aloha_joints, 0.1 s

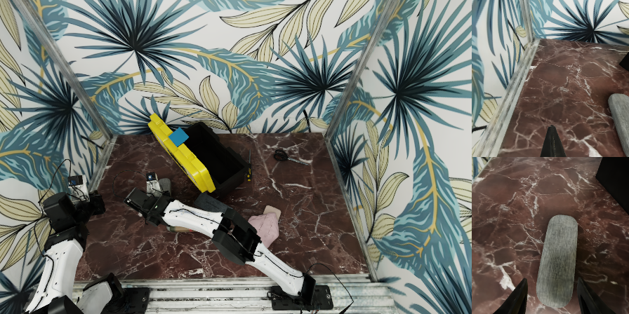R joints 65 142 124 -35 31 39, 336 215 101, 68 26 -69, 29 -96 -8, 51. L joints 27 56 30 -4 16 8, 312 411 181, 86 15 -48, 17 -99 0, 0. Camera -86 -82 925, 60 -1 -80, -1 -100 0
[0.475, 0.980, 0.531, -0.065, 0.276, 0.137, 0.00, 1.133, 2.483, 2.166, -0.604, 0.547, 0.683, 0.54]

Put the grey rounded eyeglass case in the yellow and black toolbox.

[0.475, 0.980, 0.531, -0.064, 0.276, 0.137, 0.00, 1.133, 2.496, 2.178, -0.614, 0.548, 0.680, 0.54]
